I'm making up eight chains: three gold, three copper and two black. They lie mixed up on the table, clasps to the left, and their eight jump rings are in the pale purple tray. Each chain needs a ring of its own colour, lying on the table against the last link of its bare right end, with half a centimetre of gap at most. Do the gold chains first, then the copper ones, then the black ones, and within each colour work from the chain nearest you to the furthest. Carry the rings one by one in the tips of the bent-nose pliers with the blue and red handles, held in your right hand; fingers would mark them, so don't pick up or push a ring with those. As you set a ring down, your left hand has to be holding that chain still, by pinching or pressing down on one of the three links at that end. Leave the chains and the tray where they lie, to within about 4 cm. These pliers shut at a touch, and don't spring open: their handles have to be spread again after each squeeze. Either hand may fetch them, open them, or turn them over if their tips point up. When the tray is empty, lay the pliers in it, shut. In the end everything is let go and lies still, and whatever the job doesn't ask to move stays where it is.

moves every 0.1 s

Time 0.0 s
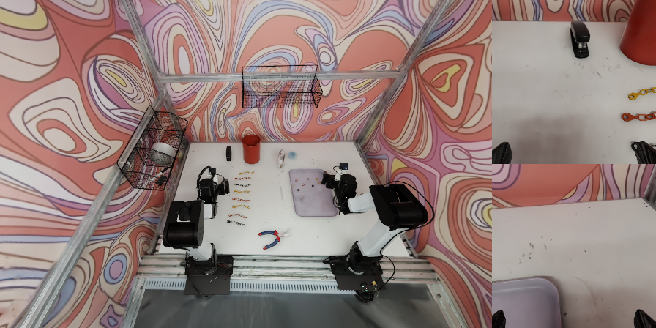C551 R609701395514534593599502484093 L455700388508540591600497493093

R499494499
R498487499500499500500
R495478495499496498500
R491469492499493497500
R483469486497488495500
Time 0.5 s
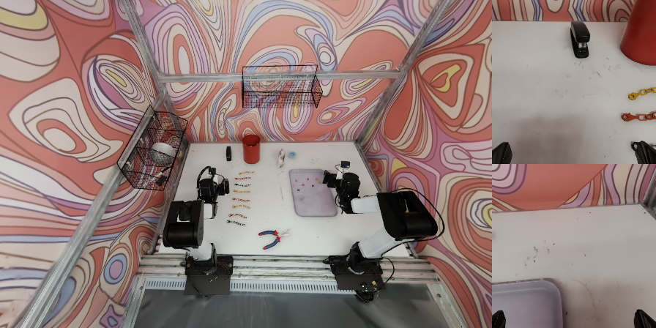C551 R608694393512534593599500487093 L455700388508540591600497493093

R476476481494483494500
R469488476491479492500
R464498472490476491500
R462506469489474490500
R462510467488474490500
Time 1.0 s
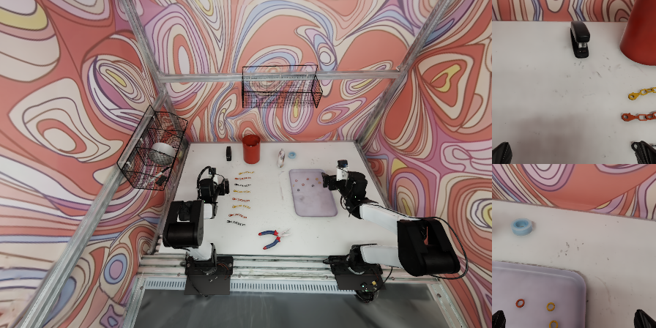C551 R598686385493539592599491511093 L455700388508540591600497493093

R462512466488474490500
R462512465489473490500
R462511465489473490500
R463510465489473490500
R463507465490474490500
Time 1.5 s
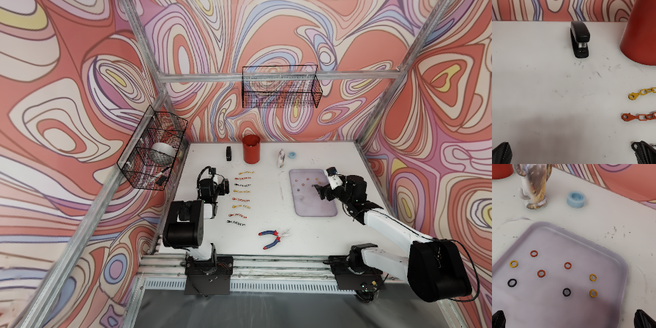C551 R585689373472552581589483542093 L455700388508540591600497493093

R464502466491474490500
R464498467492474491500
R465498467493474491500
R466500466492474491500
R467500465492474491500
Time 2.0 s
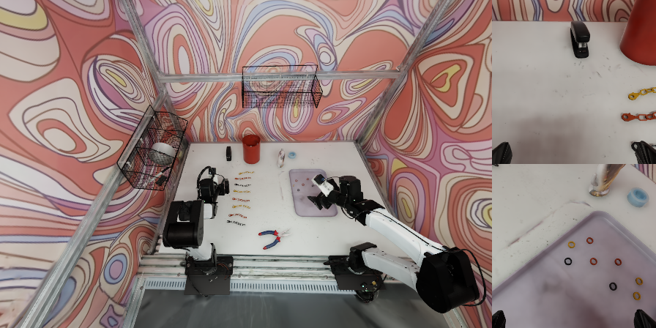C551 R572690362456563564569479569093 L455700388508540591600497493093

R467498465492474491500
R468498465492475492500
R468499464492475492500
R469502464491475491500
R470502464491475491500
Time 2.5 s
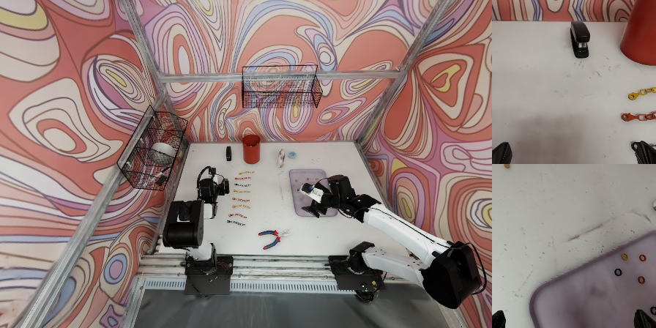C551 R559689350447573542542480588093 L455700388508540591600497493093

R471501464491476491500
R472500464491476491500
R472500464491476491500
R472500464491476491500
R473500463491476492500
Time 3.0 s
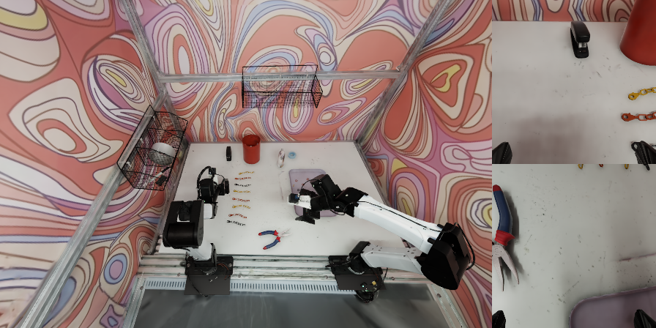C551 R547690339447583519511485598093 L455700388508540591600497493093

R474500463491476492500
R477499466491478492500
R483499472492483494500
R487498475493485495500
R490499477493487495500
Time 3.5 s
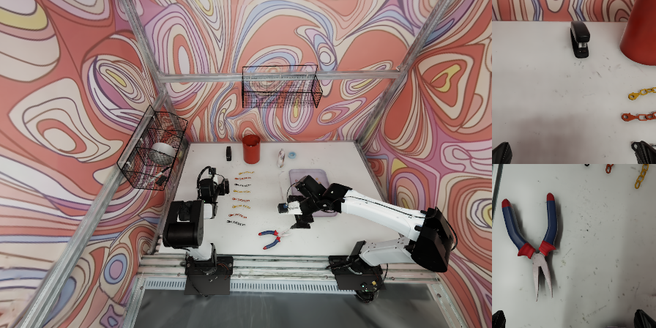C551 R538690330452588502488492599093 L455700388508540591600497493093

R490498479494488496500
R492498482495490497500
R495498483495492497500
R494497484495492498500
R493497485495492498500
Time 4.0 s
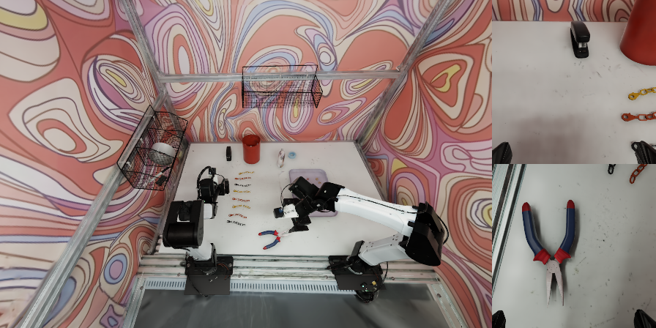C551 R535690326456590495478495597093 L455700388508540591600497493093

R494498485495493498500
R495498486495493498500
R496498486495493498500
R497497488495494498500
R498497489496496499500
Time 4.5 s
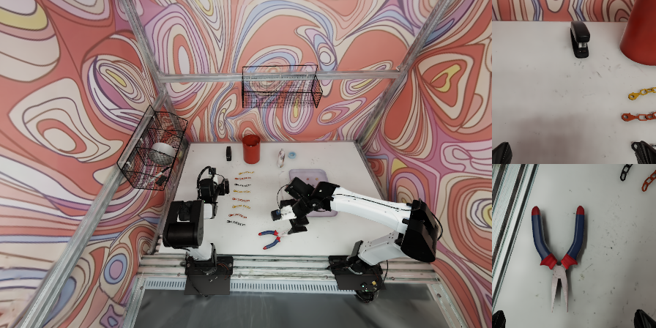C551 R533690324458590491473497596093 L455700388508540591600497493093

R499497490496497499500
R500497491496497499500
R500497491496497499500
R500497491496497500500
R500498493497498500500
